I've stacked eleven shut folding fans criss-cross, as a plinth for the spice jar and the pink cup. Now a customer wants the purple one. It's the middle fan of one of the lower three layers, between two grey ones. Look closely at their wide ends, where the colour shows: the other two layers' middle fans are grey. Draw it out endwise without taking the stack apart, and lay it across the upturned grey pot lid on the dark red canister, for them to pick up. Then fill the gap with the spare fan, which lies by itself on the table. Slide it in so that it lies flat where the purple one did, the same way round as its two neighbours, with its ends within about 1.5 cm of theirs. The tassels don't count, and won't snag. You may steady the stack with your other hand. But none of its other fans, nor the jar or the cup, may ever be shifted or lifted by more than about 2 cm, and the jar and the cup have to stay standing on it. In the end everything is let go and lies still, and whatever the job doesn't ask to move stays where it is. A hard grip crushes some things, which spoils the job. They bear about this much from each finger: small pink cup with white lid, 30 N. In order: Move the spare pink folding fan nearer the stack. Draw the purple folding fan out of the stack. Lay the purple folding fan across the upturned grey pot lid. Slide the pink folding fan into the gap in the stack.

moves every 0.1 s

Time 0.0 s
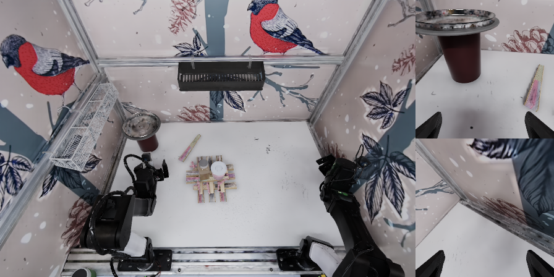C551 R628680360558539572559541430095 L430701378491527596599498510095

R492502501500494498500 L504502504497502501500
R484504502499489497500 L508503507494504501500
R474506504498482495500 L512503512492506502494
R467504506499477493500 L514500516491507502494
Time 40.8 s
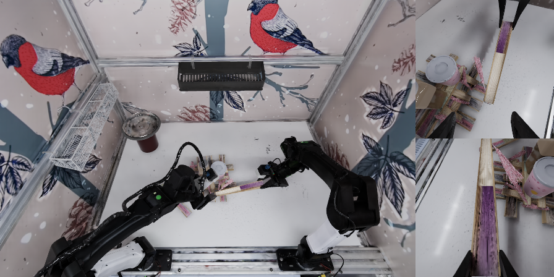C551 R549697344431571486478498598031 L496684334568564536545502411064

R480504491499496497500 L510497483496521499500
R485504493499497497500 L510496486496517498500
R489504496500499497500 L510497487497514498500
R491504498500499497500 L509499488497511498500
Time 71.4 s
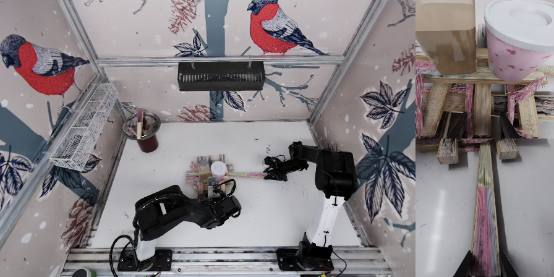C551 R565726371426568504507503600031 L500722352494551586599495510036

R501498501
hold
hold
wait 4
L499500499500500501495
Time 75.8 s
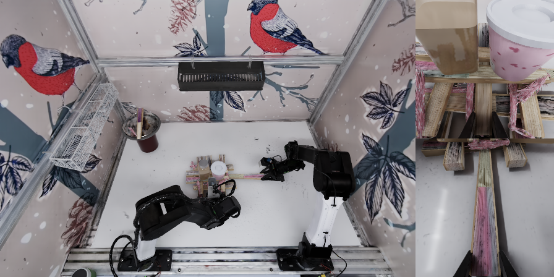C551 R561726369427568500503503600031 L499723352493551586599496510019

R493500500
R495500501
R497499502
R498499503
R498499503
R498499503
R498499503
R498499503
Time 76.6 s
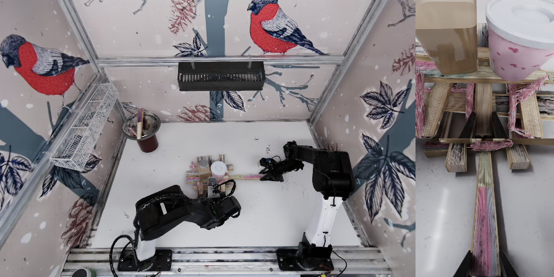C551 R560726369427568499502503600031 L499723352494551586599496510019

R498499503
R499499503
R500499502
R500499502
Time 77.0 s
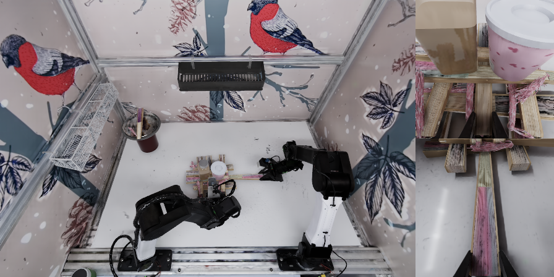C551 R559726369427568499501502600031 L499723352494551586599496510019

hold
hold
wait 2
R497499503500500500509
R495500505
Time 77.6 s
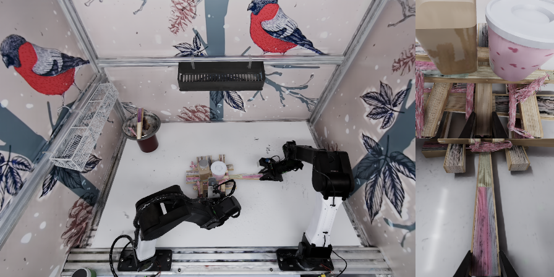C551 R559726369427568500502502600031 L499723352494551586599496510019

R491500506
R489501506501500500500
R487502504
R487502504
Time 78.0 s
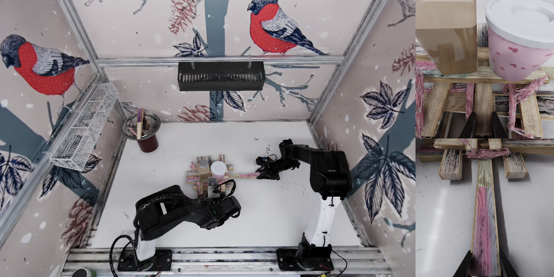C551 R555725371427568500501501600031 L499723352494551586599496510019

R486502503500500500500
R486502502
R486501502
R487501502500500500500
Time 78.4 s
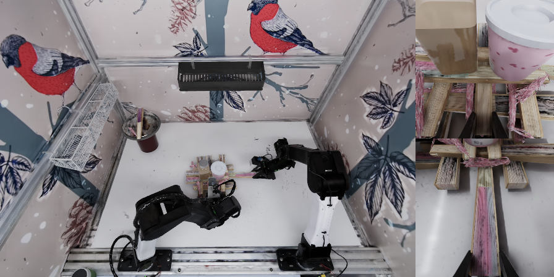C551 R550725372427568499500501600031 L499723352494551586599496510019

R488502502500500499500
R488502502500500498500
R488502502500500497500
R489502503500500497500
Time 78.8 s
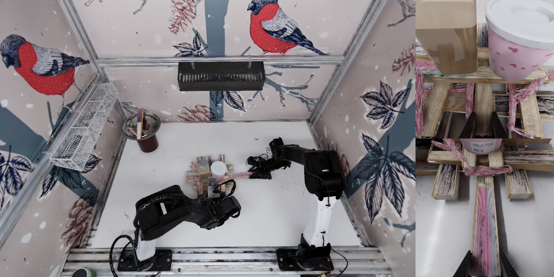C551 R546726372427569498499501600031 L499723352494551586599496510019

R489501503500500496500
R489500505501500496500
R493501505501500497500
R494501504
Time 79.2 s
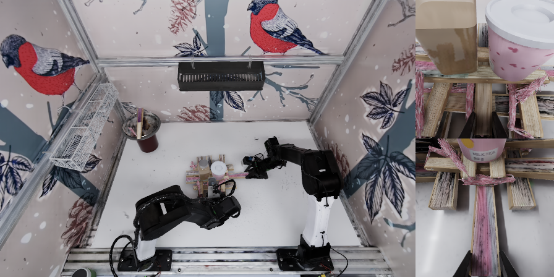C551 R542725372429570497498502600031 L499723352494551586599496510019

R495501504
R494501504501500498500
R493500502
R494500500500499499500
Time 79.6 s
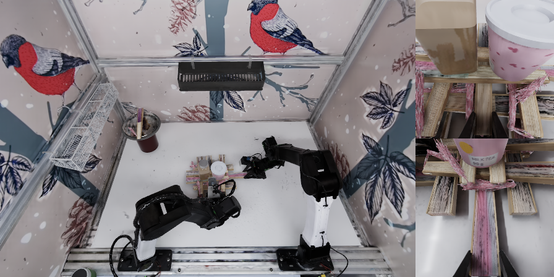C551 R540725372430571497497502600031 L499723352494551586599496510019

R494500498499498499500
R496499499
R498500500
hold
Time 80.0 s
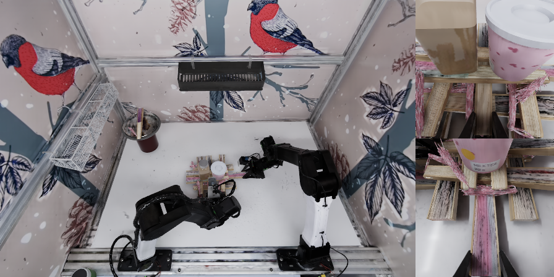C551 R538725371430571496496501600031 L499723352494551586599496510019

R501502499
hold
hold
hold
hold
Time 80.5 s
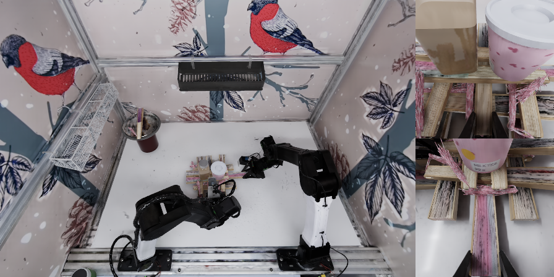C551 R538725371430571496496502600031 L499723352494551586599496510019

hold
R500502499
R500502500
R500502500
R500502500
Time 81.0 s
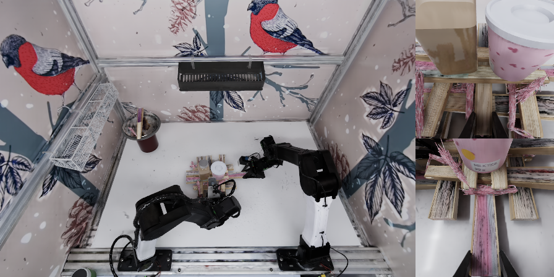C551 R538725371430572496496502600031 L499723352494551586599496510019

R500502500
R500502500
R500502499
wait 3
R497501501501501501500
R494500502
R490501502
